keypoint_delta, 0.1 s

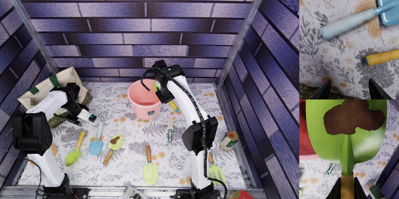R 96 650 539, 15 94 30, 86 -27 44, 19. L -376 797 506, 9 100 4, -38 7 -92, 60. Camera 881, 0 77 64, 100 0 0

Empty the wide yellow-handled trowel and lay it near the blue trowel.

R481500509547482531508485518 L500500500498500496502500504
